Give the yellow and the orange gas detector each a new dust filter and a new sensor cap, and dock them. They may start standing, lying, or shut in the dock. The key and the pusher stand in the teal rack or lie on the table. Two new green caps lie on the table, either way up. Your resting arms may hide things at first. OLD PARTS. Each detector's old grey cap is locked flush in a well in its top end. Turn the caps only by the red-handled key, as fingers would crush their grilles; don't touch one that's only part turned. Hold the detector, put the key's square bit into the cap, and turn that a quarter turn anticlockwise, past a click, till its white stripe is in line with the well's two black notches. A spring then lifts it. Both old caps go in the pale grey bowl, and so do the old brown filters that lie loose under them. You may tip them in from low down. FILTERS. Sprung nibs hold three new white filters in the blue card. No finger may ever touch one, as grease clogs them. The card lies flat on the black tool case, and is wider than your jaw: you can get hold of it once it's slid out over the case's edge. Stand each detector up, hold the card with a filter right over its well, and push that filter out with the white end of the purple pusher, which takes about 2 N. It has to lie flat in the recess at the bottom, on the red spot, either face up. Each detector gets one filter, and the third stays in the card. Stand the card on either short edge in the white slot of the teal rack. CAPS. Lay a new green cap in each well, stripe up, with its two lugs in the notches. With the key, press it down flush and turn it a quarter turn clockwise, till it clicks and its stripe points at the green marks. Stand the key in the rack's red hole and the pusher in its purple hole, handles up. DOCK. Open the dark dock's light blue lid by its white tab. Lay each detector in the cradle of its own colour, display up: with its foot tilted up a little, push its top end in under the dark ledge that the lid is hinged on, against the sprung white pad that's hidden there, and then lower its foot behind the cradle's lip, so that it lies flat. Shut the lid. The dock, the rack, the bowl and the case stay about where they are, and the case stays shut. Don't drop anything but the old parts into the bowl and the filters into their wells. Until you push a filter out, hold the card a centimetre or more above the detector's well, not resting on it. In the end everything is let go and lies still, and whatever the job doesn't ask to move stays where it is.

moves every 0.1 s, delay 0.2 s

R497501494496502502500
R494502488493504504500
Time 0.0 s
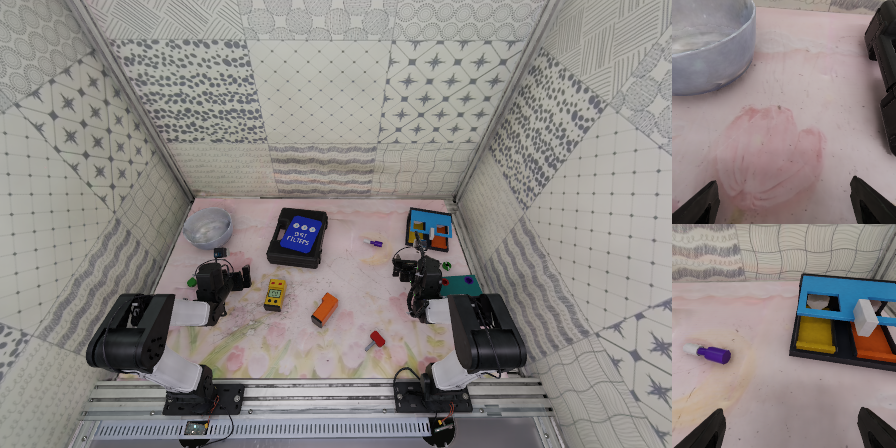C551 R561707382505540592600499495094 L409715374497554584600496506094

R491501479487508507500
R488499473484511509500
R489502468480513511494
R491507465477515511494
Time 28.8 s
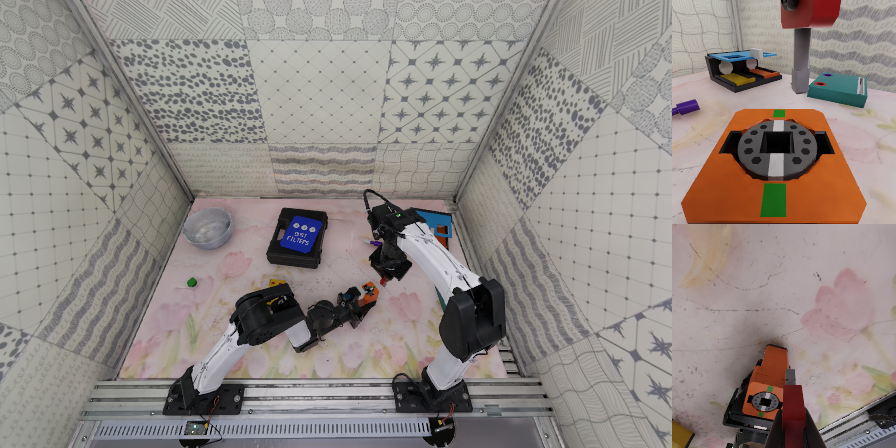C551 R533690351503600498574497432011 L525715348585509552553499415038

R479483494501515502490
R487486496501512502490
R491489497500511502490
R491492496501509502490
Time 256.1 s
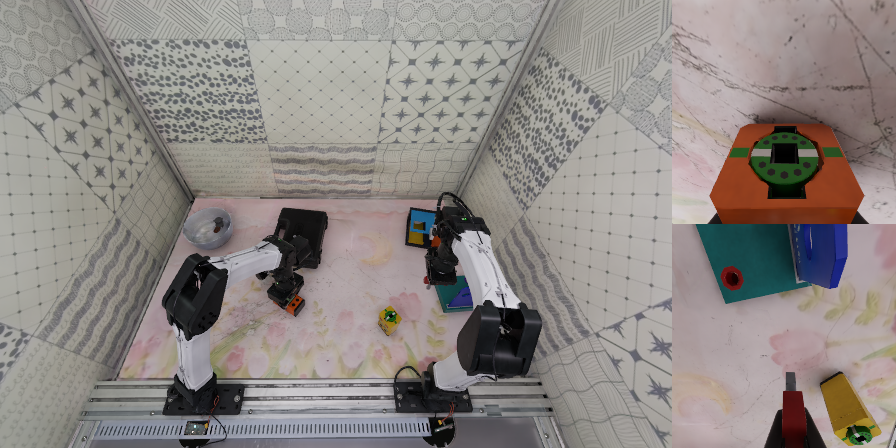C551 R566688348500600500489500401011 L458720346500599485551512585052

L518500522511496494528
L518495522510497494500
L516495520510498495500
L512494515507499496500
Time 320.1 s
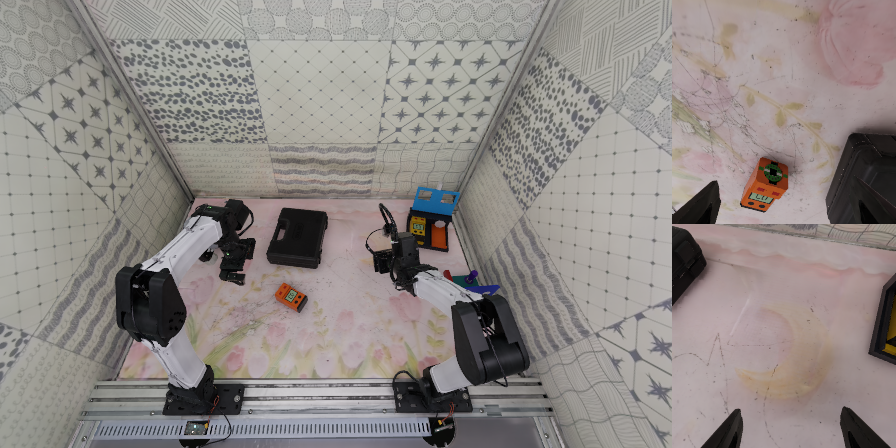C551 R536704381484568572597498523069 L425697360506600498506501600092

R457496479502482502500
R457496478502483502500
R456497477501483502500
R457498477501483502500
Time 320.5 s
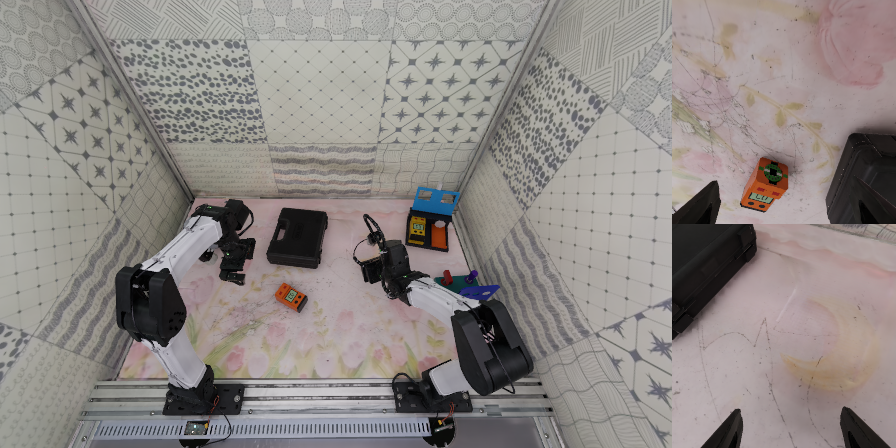C551 R524705374473568568592498538069 L425697360506600498506501600092

R458498477501483502500
R458498477501483502505
R458498476501483502505
R458498476501483502500
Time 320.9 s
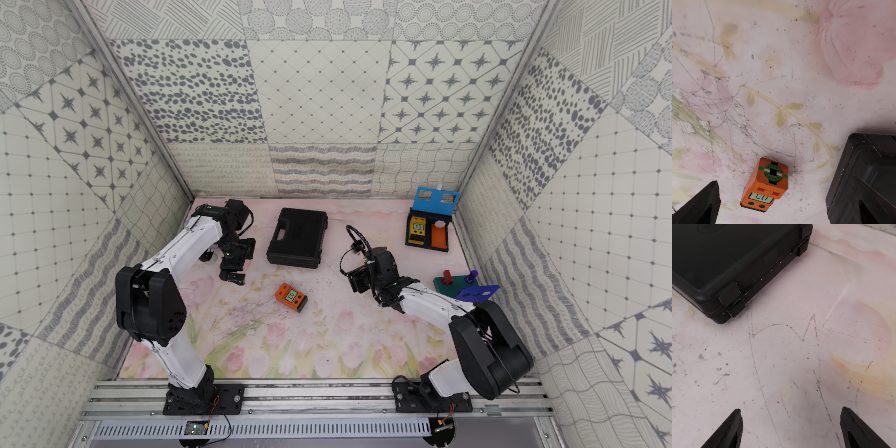C551 R512706367463568563585498552070 L425697360506600498506501600092

R458500476501483502500
R458502475500483502500
R458504475499483501500
R458506475499483501500
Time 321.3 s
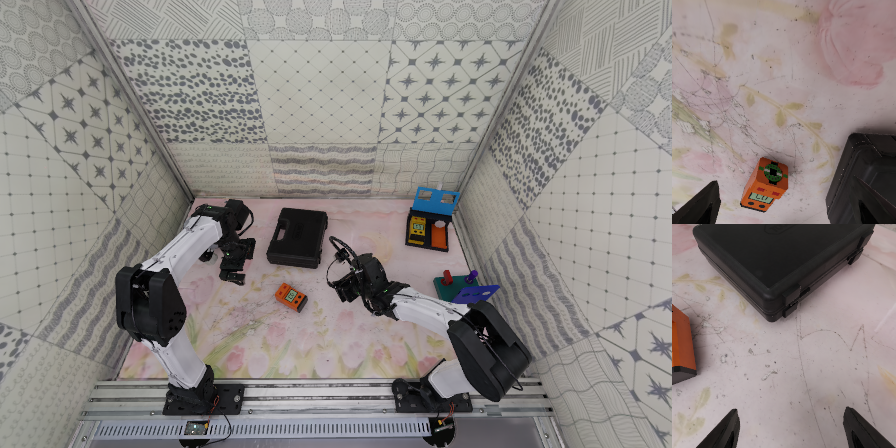C551 R500706359453567557576498565074 L425697360506600498506501600092

R457504476499483501500
R467499485500488502500
R468496488501489503500
R469495490501489503500
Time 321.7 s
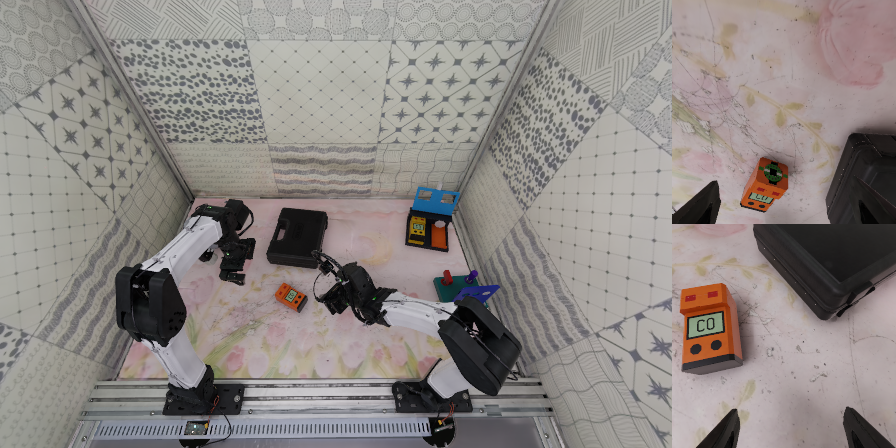C551 R490709351446569548566498575074 L425697360506600498506501600092

R467496488501489503500
R474496491500491503500
R477497493500492503500
R479498494500492503500
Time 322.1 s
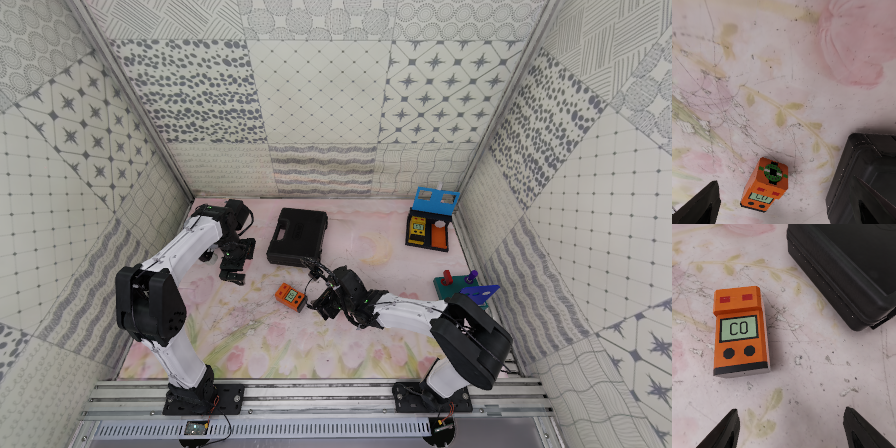C551 R483710347443569544560498580074 L425697360506600498506501600092

R478498493500492503500
R479498493500492503500
R480497494501493503500
R480496494501493503500
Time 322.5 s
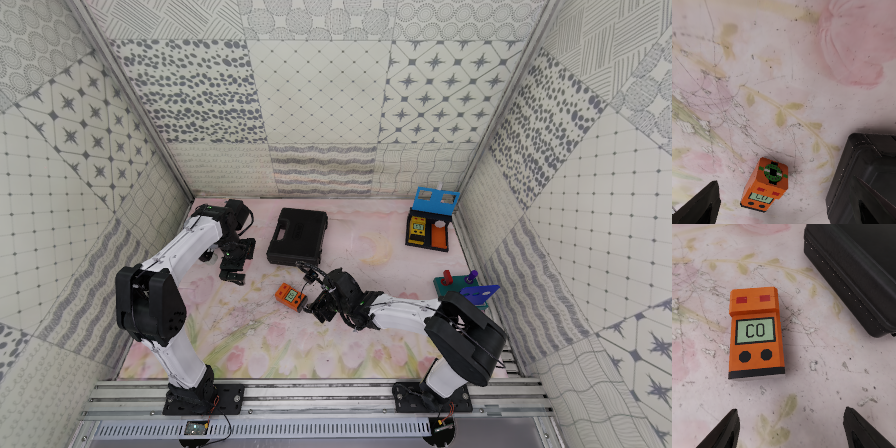C551 R480711345441569541556499583074 L425697360506600498506501600092

R480497494501493503500
R481497495500493502500
R484496497500494502500
R486495497500495502500
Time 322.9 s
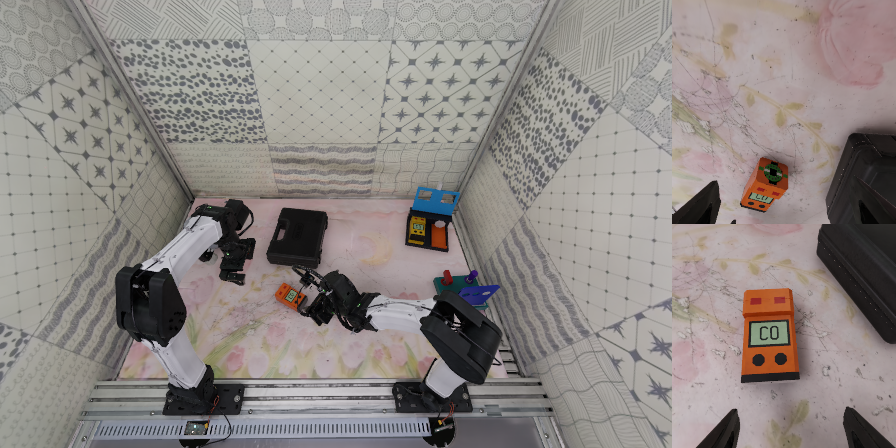C551 R477712343439569539554499584074 L425697360506600498506501600092

R489496497500496502500
R490497497500496502500
R490497497500496502500
R490497497500496502500
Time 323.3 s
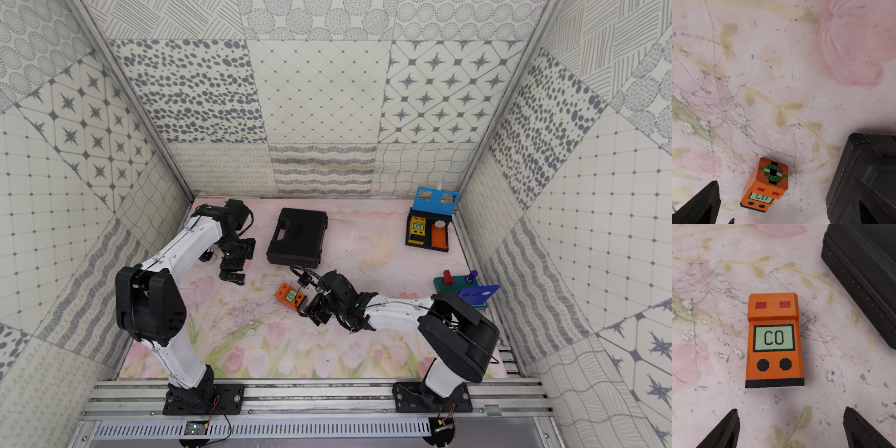C551 R476712343439569539552499585074 L425697360506600498506501600092

R491497498500496502500
R493496499500497502500
R496498500
hold
hold
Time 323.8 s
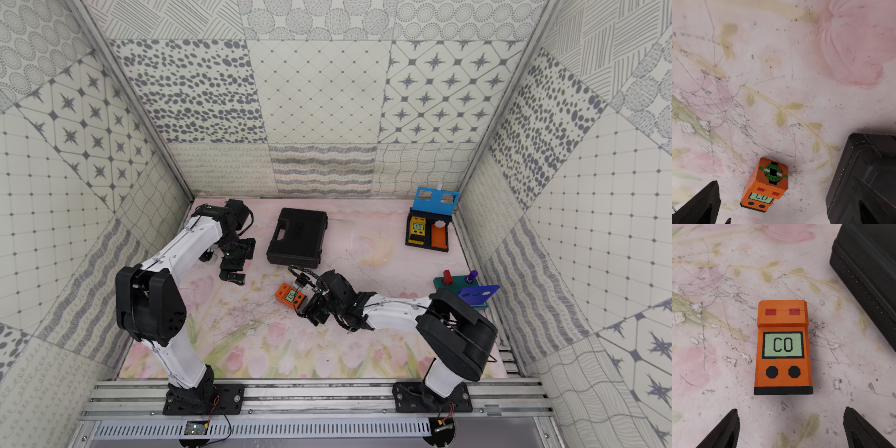C551 R474711343436568537550500587074 L425697360506600498506501600092

hold
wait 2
R495505503
R489510505501500499500
R480518509
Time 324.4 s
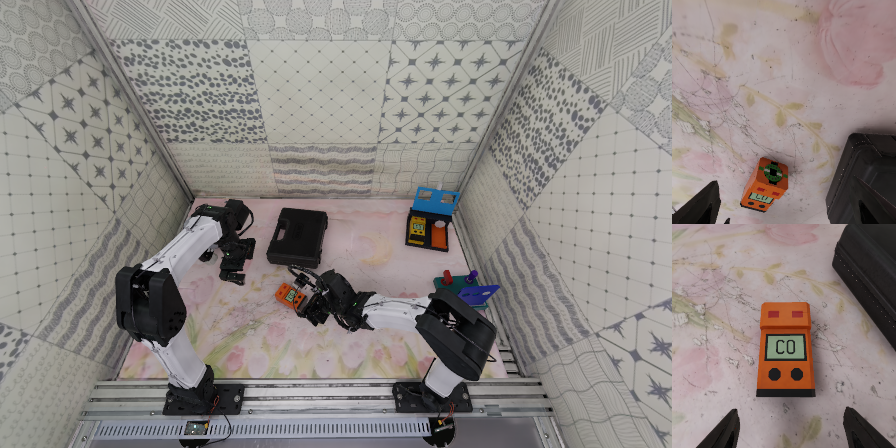C551 R473711342436567536549500587074 L425697360506600498506501600092

R475522511
R477520513
R481516514
R489507510503502501500
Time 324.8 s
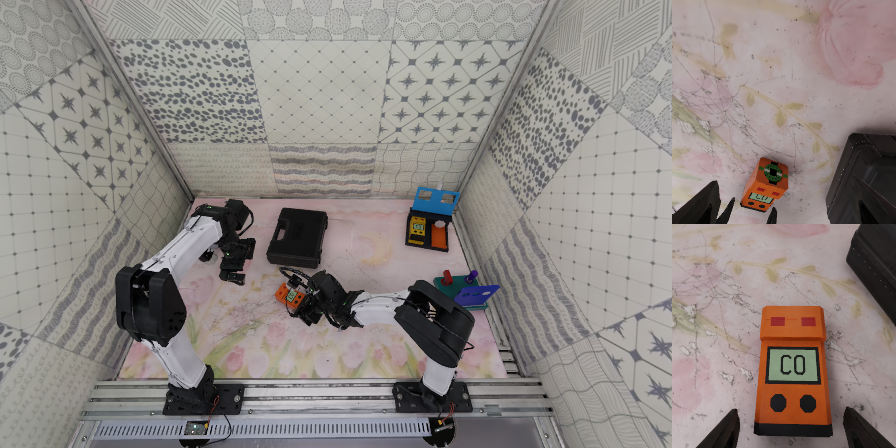C551 R467718344436569534547500588074 L425697360506600498506501600092

R494501507503502501500
R499498503
R500498503
R501500502
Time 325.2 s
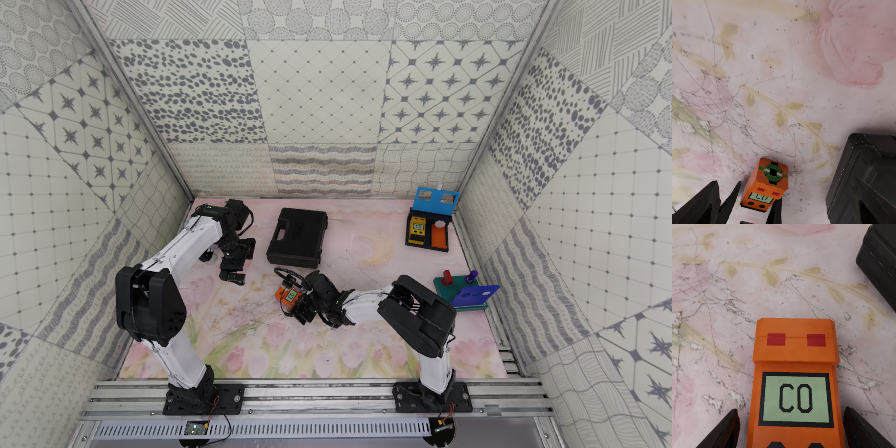C551 R463721347435568534547500588074 L425697360506600498506501600092

R502500502
R501500502501502499466
R501500501500501499466
R501500501500501500481
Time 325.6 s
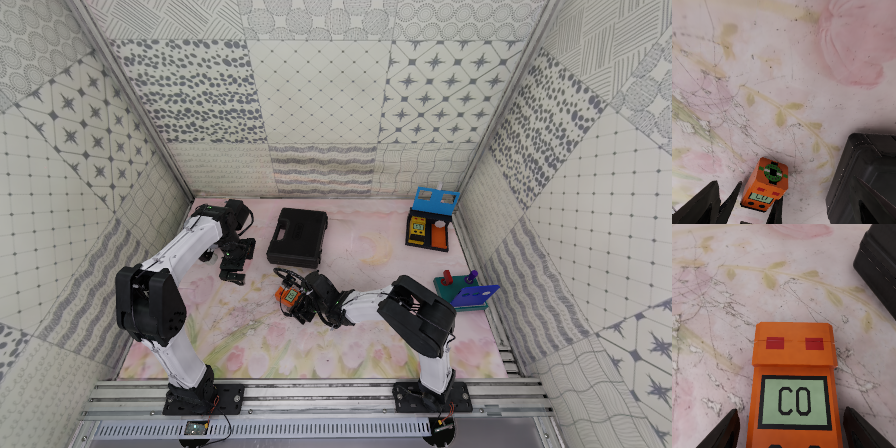C551 R463721347435567536547499588066 L425697360506600498506501600092

R501500500500500500488
R501500500500500500488
R501501500500500500488
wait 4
R501487500
R501473500
R511453504499503500490
R520435509500506500490
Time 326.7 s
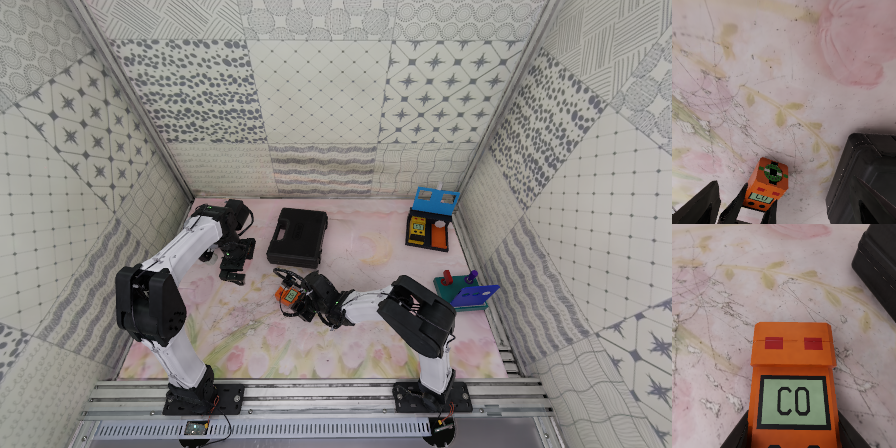C551 R463720347436568536548498588052 L425697360506600498506501600092

R527433515501509502490
R533443519501511503490
R537463517499512501490
R541480514497512499490
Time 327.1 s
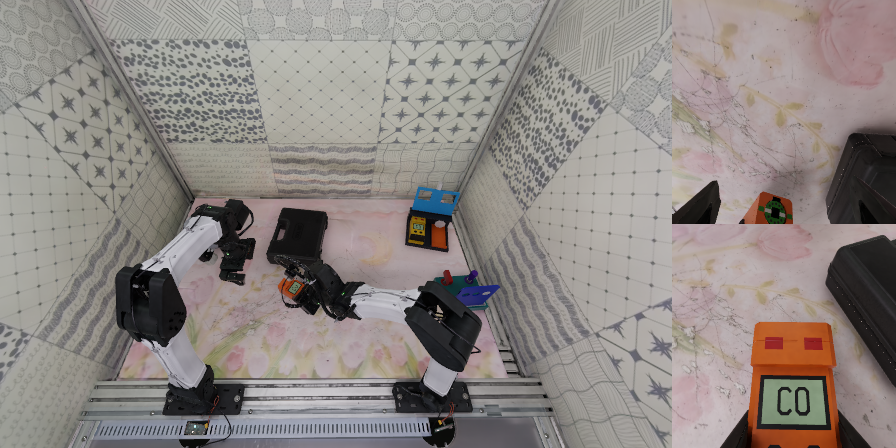C551 R468706349438568539552498585052 L425697360506600498506501600092

R543486513497512500490
R541487512498512501490
R542488513498512501490
R541488513499512502490
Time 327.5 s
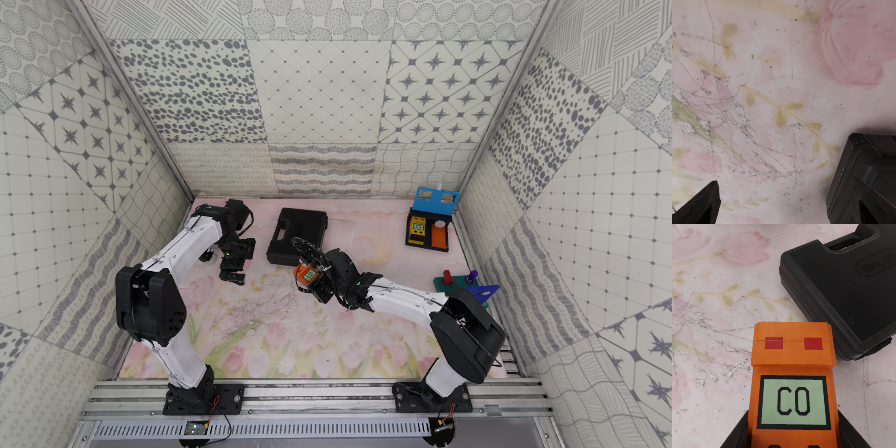C551 R481700355445570546562499578052 L425697360506600498506501600092

R539488513499512502490
R541488512499512502490
R540487513499512502490
R539488512500511502490
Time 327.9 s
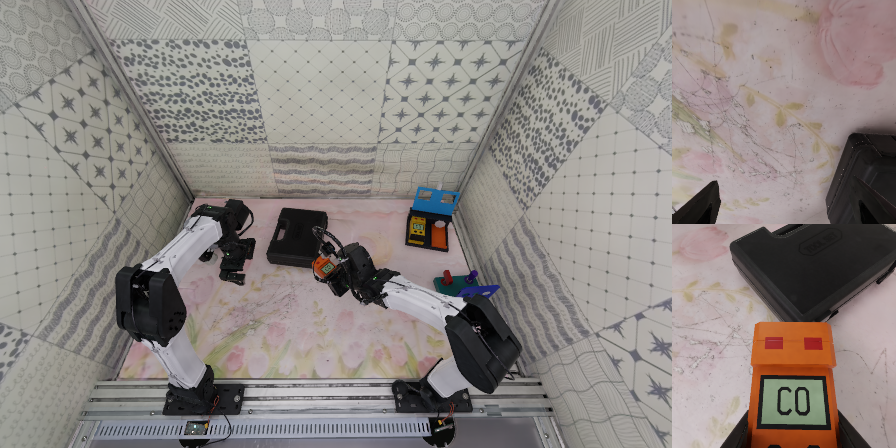C551 R494699360452571551572499569052 L425697360506600498506501600092

R539489512500511502490
R540489512500511502490
R538489511499510502490
R538489511500511502490
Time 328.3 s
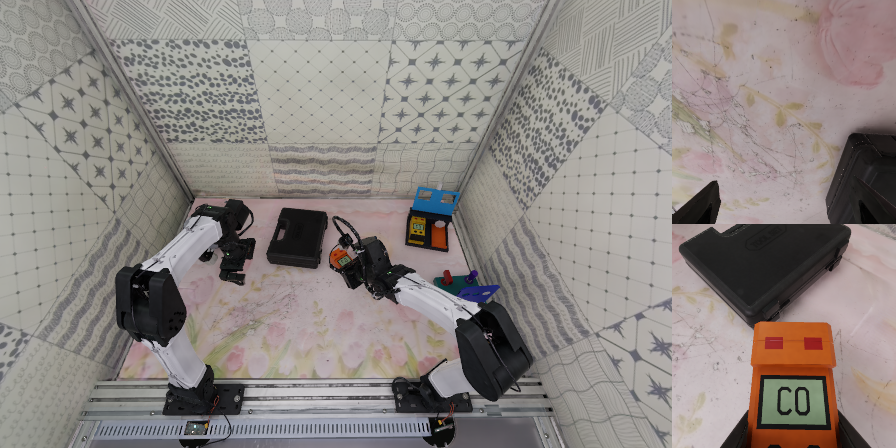C551 R507698366460572556581500559052 L425697360506600498506501600092

R538488511500510502490
R535488510500509502490
R535487511500509502490
R533485511501508503490
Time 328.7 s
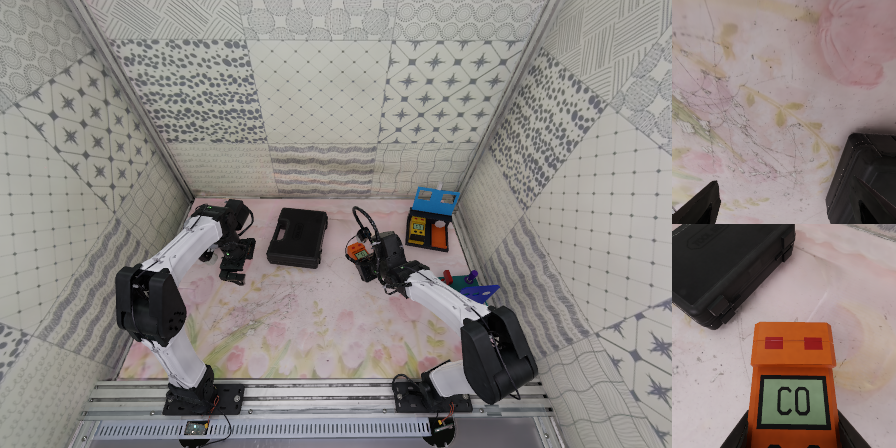C551 R520698371469573560589500546052 L425697360506600498506501600092

R532482514502508503490
R533479516503508503490
R532478518503508502490
R532480518503508502490
